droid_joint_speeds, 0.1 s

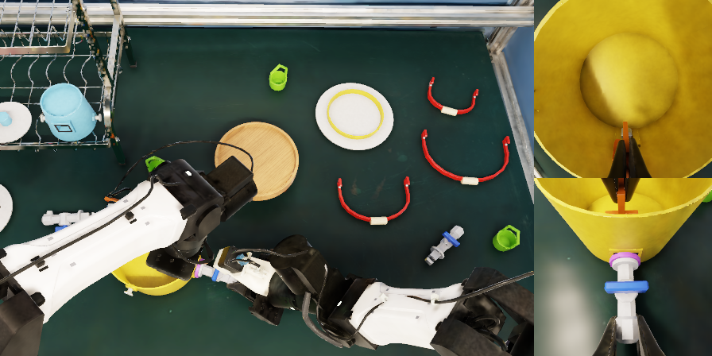R joints 52 95 27 27 -14 -12, 203 7 33, 28 72 -64, 93 -36 0, 19. L joints -46 105 78 -68 -11 -116, 238 103 87, 8 20 -98, 94 -35 0, 4. Camera -4 4 866, 43 -6 -90, -3 -100 5

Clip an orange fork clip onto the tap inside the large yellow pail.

[0.00, 0.00, 0.00, 0.00, 0.00, 0.00, 0.94, -0.01, 0.01, 0.01, 0.00, 0.00, 0.00, 1.00]
